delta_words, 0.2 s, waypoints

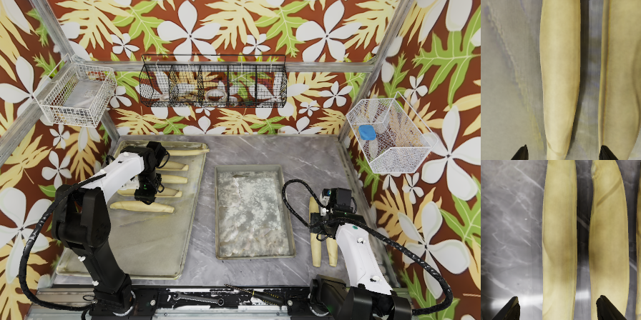R 284 799 349, 4 92 39, 99 1 -12, 54. L -339 782 453, -23 97 1, 6 0 100, 53. Camera 881, 0 78 63, 100 0 0

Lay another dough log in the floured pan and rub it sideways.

R left 1 down 39 away 18 tipaway 1 cw 1 close 1 L right 0 tipaway 0 open 1
